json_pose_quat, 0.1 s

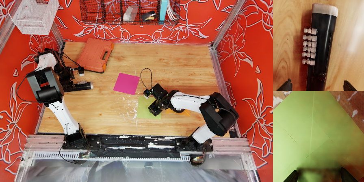R 211 -98 15, 20 22 -95, 72 -70 -1, 58. L 353 408 68, 2 -23 -97, -96 -26 4, 74. Camera -180 11 937, 48 0 -88, 1 -100 1
{"right": {"position": [0.211, -0.098, 0.015], "rotation": [0.064, -0.911, -0.385, -0.136], "gripper": 0.058}, "left": {"position": [0.353, 0.408, 0.068], "rotation": [0.084, 0.791, -0.601, 0.078], "gripper": 0.074}}

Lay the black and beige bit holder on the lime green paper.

{"right": {"position": [0.216, -0.094, 0.011], "rotation": [0.066, -0.908, -0.385, -0.152], "gripper": 0.057}, "left": {"position": [0.346, 0.428, 0.078], "rotation": [0.067, 0.743, -0.662, 0.070], "gripper": 0.073}}
